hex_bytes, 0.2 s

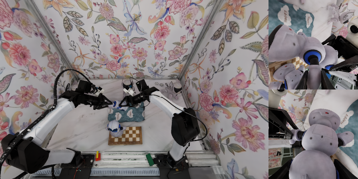R -75 590 350, -87 46 -17, 35 83 43, 78. L -165 566 347, 75 63 17, 62 -77 11, 24. Camera 796, 0 77 64, 100 0 0

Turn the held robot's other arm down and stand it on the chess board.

7FE7FB8027FB7FB8079DF8097CD8057F47F9C8FDCB
